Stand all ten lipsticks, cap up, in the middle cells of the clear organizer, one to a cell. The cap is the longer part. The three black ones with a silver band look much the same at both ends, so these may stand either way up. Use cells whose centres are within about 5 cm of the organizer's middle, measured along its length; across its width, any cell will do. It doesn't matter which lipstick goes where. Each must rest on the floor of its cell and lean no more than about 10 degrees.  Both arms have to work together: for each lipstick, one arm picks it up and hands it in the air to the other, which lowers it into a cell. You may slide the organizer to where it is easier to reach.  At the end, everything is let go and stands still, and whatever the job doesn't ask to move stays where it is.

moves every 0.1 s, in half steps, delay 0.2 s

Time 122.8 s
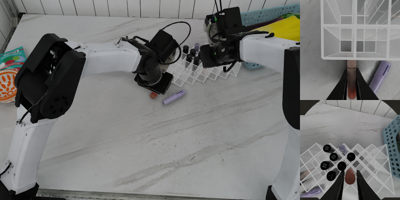C555 R546666403486579559598501522031 L508681387521592533586499449018

R498416494516496501500 L489438479499494488490
R499388486520492499500 L488414475491488483490
R489368449534480492513 L494398474470472468504
R480368413545468483513 L500392470449460455500
R464392384555458476507 L504398474431448451490
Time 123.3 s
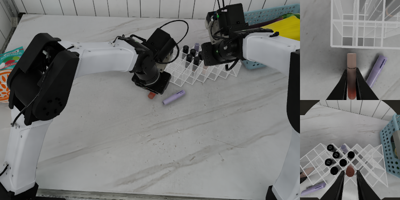C555 R547657400485577562597500524037 L507675384523592531588494452018

R446402385566450474500 L504406470418440449490
R421412405574450475500 L511418459409440454504
R405414422579454477500 L519440449399442459500
R388418451577462485500 L522462444398446467490
R386420470574470491500 L522470442398450471490
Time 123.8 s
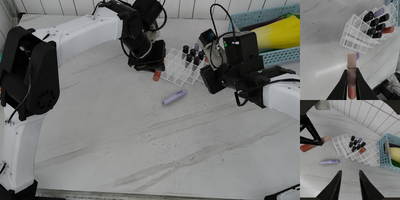C555 R537648372473561575584476549043 L509655386545589508589455494018

R403424488562482498500 L526474444410458478490
R418426498554492502500 L533476450422464479504
R442434506542500505500 L529484456441474484500
R460446507532502506500 L526492462453480487490
R483452509524504506500 L518492473467488492490
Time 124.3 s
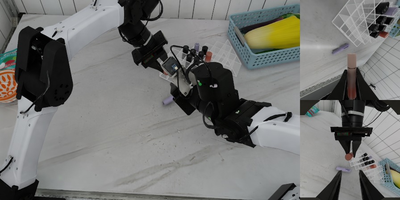C555 R515644365461540583571456555043 L515652381559579482577451540018

R493456511518504507500 L513494479478494493504
R497460508515504507500 L507494484484496495500
R496464506513502507500 L503494484488498495490
R494466504513500507500 L503494484488500495490
R494466504513500507500 L503494484490500495504
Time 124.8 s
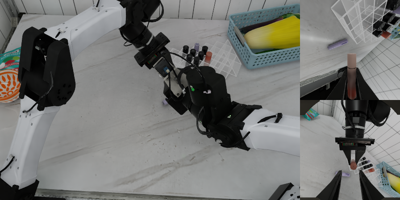C555 R515642366463537585572453551043 L516652380561576479575453547018

R494470504510500505500 L503496486492500497500
R496478502508500505500 L501498488494500498490
R498484500 L497500492
R500488500 L498498496498500500504
R500494500 L498498498
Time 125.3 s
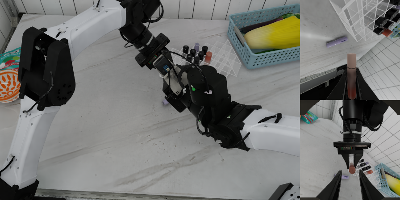C555 R514639367462532587573453549043 L517651379563574476574454549018

L500496498500500500490
L498496500
L498496500502500500504
L498496500
L500496500502500500490
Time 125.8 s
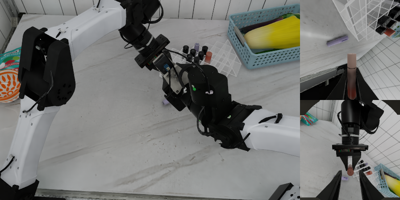C555 R514638367462530587574453549043 L516652378562574475574455550018

L500492502
L500492504504500498504
L502492504
R502512504500498500500 L502492502502500498490
R501520510500496502500 L502492502
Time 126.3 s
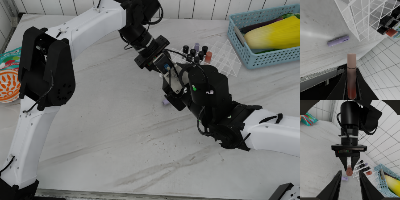C555 R514638367462530587574453549043 L516652378562574475574455550018

R501528518 L500492502502500500504
R498534526 L502492502
R496536528 L502492502502500498490
R494532526 L500492504
R493522520 L500492504502500500504
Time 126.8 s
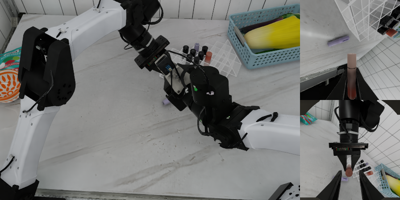C555 R515643370462530587574453549043 L516652378562574475574455550018

R493516515 L502492502
R495510508 L502494500502500500490
R496510506
R498512506 L496506498498500502504
R498514504 L496506498
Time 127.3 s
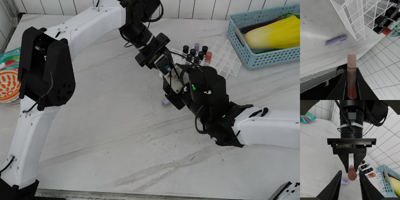C555 R514644372461529587574453549043 L517650379563574476573453549018

R498516504 L498506498498500502490
R498516504 L498506496
R498514502498498498468 L498506498498500502504
R500508500498500500468 L498506498
R500502500500500500483 L498506498500500500490
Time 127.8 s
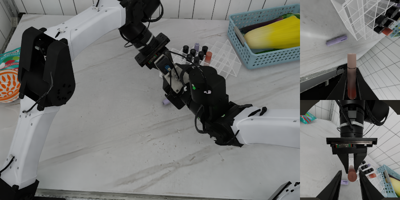C555 R514645372460530587573453549029 L517650378563574476574454549018

R498504498498500500494 L502504500
R498502498500500500494 L502502502500500498504
R498500500500500500494 L502498504
R500498500500500500504 L502498502502500500525
L502498502502502500525
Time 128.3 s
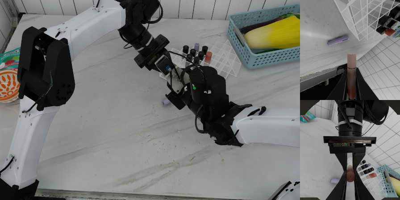C555 R515646373461530587574454549019 L516651378562574475574455550018

L502498502502500500516
L500498504
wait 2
L481480509504502500500
L459460517506502500500
R501484490 L431450519536512500500
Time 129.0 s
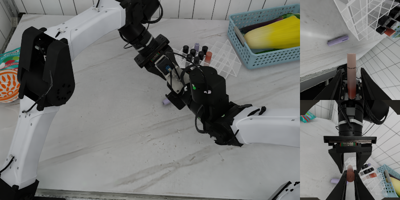C555 R515646373461530587574454549019 L516650378563574476574453549042

R505468480498502500500 L401454521562520500500
R534452506482510505500 L391462517587530506500
R565440536469520510500 L402466529607536507500
R587446570451534517500 L416480540617538514500
R598468580435540520500 L419494546620538522500
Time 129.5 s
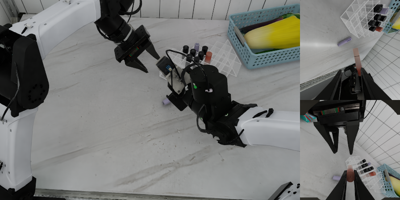C555 R517641373462534586575457550019 L499641378561579494578442524042

R589500568423542523500 L417496554620534532500
R584528559416544526500 L414490560621532538500
R575548543420540525500 L412482562615526542500
R570550531429538523500 L412476562607520545500
R551556513445530520500 L418474560591514542500
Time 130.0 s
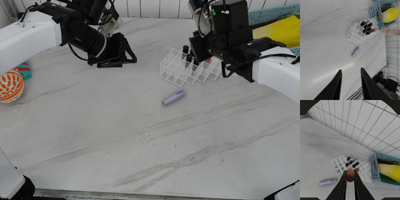C555 R536630394481558579592484534019 L482640379551579534586457471042

R534558502457522517500 L424476555577510539500
R515554491471514512500 L439480548558506532500
R505540492483508509500 L453484539544502525500
R500518496492504507500 L472488530529500516500
R500508498496504504500 L484494523519500509500
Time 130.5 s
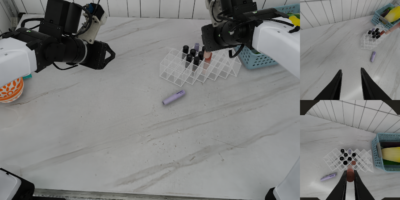C555 R543640396486575565597498523019 L469637384540569561588491453042

R502508498 L489498519512498505500
R502508498 L489502515508498503500
R502508498 L491502513508498503500
R504508498 L491502513506498502500
R502508498 L493502511506498502500
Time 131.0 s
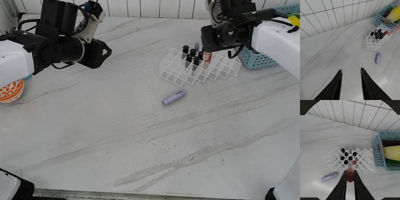C555 R543640396485575565597500523019 L468636386538566564587496451042

R502508498 L497500508
R502508498 L498500504
R502508498
R502506500
hold
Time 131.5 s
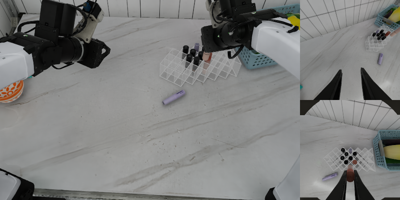C555 R543640396485575564598500522019 L467636387537565566588499452042

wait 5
R502500498
hold
hold
R500504498498500498500
R500508500
R500518502496500498500
R498524502494500496500
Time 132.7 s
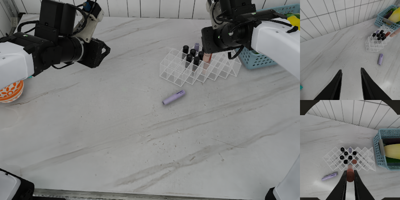C555 R543641396486576563598501521019 L467636387537565567588499452042

R498530504492500497500
R498530502494500496500
R498526504494500496500
R498522504496500498500
R498528504494500498500
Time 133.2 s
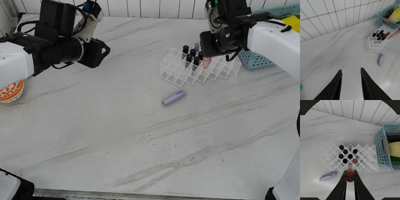C555 R543648396487580559598500521019 L467636387537565567588499452042

R498530504494500496500
R498538504492498497500
R498548506490500497500
R498546506496500498500
R498542506
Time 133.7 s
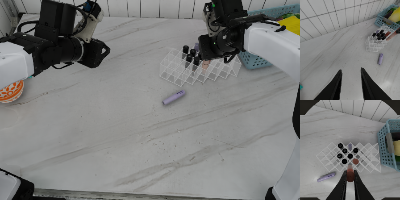C555 R543653397488582556598500521019 L467636387537565566588499452042

R498542506504498502500
R498544506506498502500
R498534506506498502500
R498524506506500502500
R499510508
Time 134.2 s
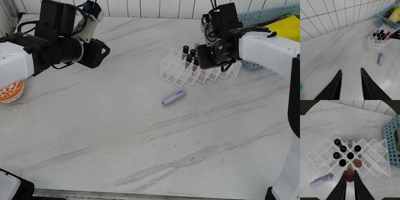C555 R543662396487582556598501521019 L467636387537565566588499452042

R499504508
R499500508
R499498508
R498498506
R498500506
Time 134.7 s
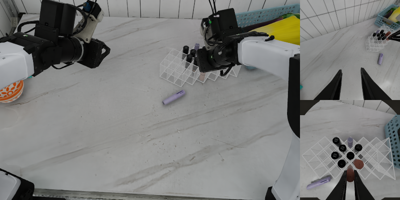C555 R543663396487581556598501521019 L467636387537565566588499452042

R500500506
hold
hold
hold
hold
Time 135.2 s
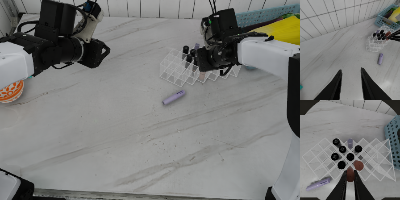C555 R543663397487581558598501521019 L467636387537565566588499452042

hold
R500500498500500500514
R500500498500500500513
R500500500500500500508
hold
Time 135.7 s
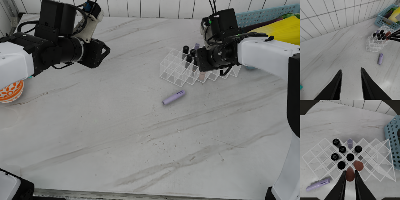C555 R543663397487581558598501521031 L467636387537565566588499452042

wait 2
R500492500
R500486500502500500500
R500472500506500502500
R500458502510500501500
R500444498510500501500 L520510497498502502500
R502428494510500503500 L538520491496504504500
R511410481512500503514 L575542483489514511500
R522398472514500505514 L609564479481522515500
R542398463518502505508 L631578477476530524500
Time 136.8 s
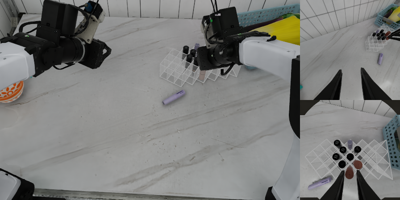C555 R544657396486579560598501521040 L473639385538568563585500448042

R555410452520502505500 L635576477474536528500
R559436446518502503500 L635570475476538532500
R555448450518500503500 L632574471476542536500
R544452463518498501500 L620578468478540536500
R536452470518496501500 L608580465478536536500
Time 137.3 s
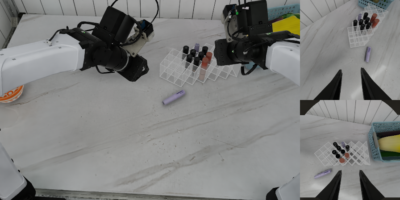C555 R555645388487572568599501517044 L499652381540581543571502430042

R527452478516496501500 L578576469484528531500
R521458481514496501500 L560570472488522527500
R513466485512496501500 L531560480491514521500
R507474487508494501500 L515550489495508514500
R501476492508494499500 L504534494497504510500
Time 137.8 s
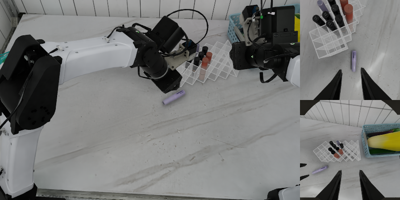C555 R562640384488568572599501516044 L517664376534590528557505418042

R498478496506496500500 L504524496498504506500
R496478496506496500500 L502520498498504506500
R496478496506496502500 L502520496498504506500
R496478496506496502500 L504520496498504506500
R496478496506496502500 L504520496498502506500
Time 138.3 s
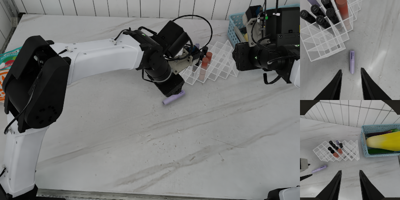C555 R563640383487568573599501517044 L517666376532590528556505417042

R496480496506498500500 L502518496498502506500
R498488498 L504512496
R498494498 L504502498
L504494500
L502496502
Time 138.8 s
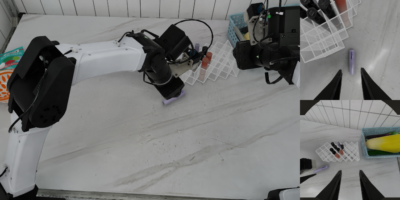C555 R562637383486565574598501518044 L517669375530592526555506417042

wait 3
L500514502
L502526502
L504546504
L506560506
L504566504
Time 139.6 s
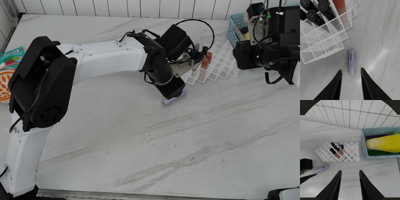C555 R562637383486565574598501518044 L518670376530592527555506417042

L504562504
L504544506
L504530506
L502520504
L500516502
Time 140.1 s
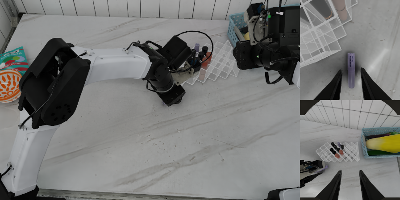C555 R562637383486565574598501518044 L519679376529592526555506417042

L498514500
L496516498
L496516498
L496516498
L496514498498500500467
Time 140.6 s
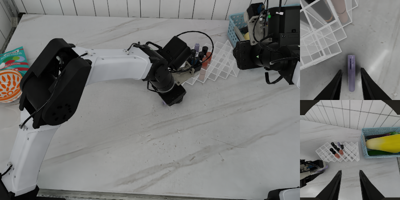C555 R562637383486565574598501518044 L519680377530591527555506417042

L498508498498500500467
L498502500500500498483
L498502498500500500494
L498502498498500500494
L498502496498500500494
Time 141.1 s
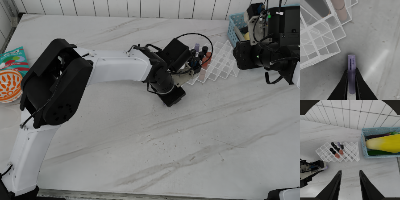C555 R562637383486565574598501518044 L520681377531591527555506416016

L498496494
L497490492500500498490
L495476486502500496490
L495462482504500494504
R489500485502498498500 L490442475496494494500
R476498470504496496500 L492422470487486493490
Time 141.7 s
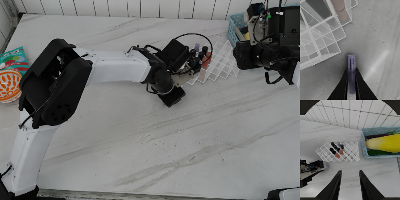C555 R562637383486565574598501518044 L519681376532591528555507417016

R452494435509492487500 L490404467469468488490
R436492412515490481500 L488388465451450481504
R419492399524488476500 L486384467438436478500
R413492402532488474500 L477392461429426481500
R404496420538492475500 L463406458421420485490
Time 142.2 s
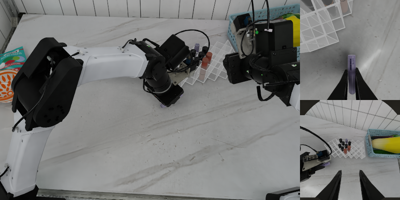C555 R547636365482560578595489531044 L517671370531594513571486431016

R400496439545496479500 L461416453417418490490
R391498463547500487500 L460426447415420494504
R386496480550504497500 L462430444416420498500
R391490495546510505500 L464436446420426499500
R396486501543510513500 L467440450424430501490
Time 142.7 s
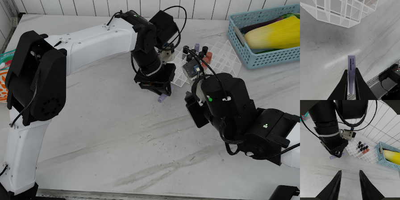C555 R523639350475546585585468542044 L511661367535593490590463477016

R414476504537512518500 L469444452434442502490
R428474505529512518500 L473442458442450504504
R450476505521510515500 L482444465458464501500
R462474509517510513500 L486446471468472500490
R477470512513508513500 L491454479478482499490
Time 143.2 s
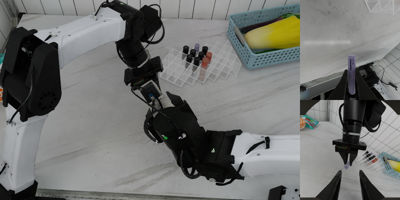C555 R504643347473531591585463537044 L505656361540587470591466522016

R485472511509506511500 L493456482486488497504
R493478511507506508500 L497458486492492497500
R493484509504504506500 L497460490494494496500
R493484509504504506500 L497460490494494496490
R491486509504504504500 L497460490496494496490
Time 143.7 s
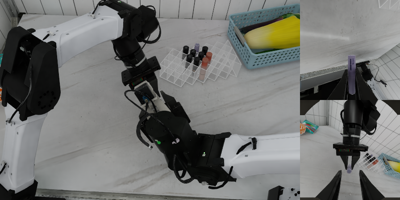C555 R502641348474526593587465534044 L504655359541585466590469530016

R492488507 L497464492496496496504
R496496504 L498470496
L498478498
L498488498502498498490
hold
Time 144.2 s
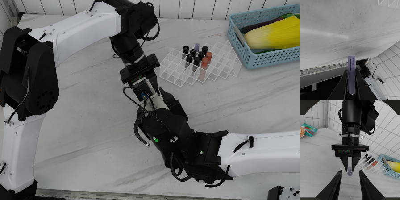C555 R501639349475524594588466532044 L504651358543583465589468532016

L500504498500500500504
L500510500
L500514500498500502490
L500514500
L500512502500502502504
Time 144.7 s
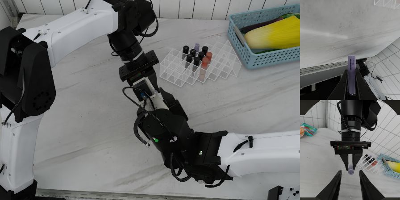C555 R501639349476524594588466532044 L504649358543583466589467533016

L502508504
L502508504500500500490
L502506504
L502506504500500500504
L502506502
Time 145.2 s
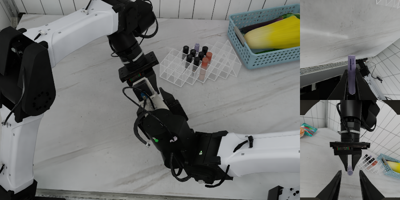C555 R501639349475524594588466532044 L504649358543583466589467533016

L500506502500500500490
R502508506502498502500 L500506502
R503514512504496504500 L500506500500500502504
R503524520 L500506500
R506536524 L500506498498500502490
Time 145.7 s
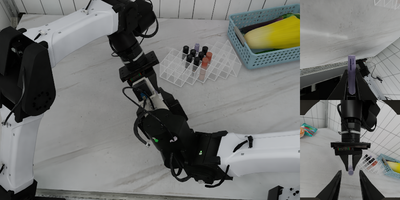C555 R501638349475522594588466532044 L504650358544583466589467532016

R506534526
R503528522 L498500498500500500504
R503522514
R503518510 L498500498500500500490
R504516504 L500498500
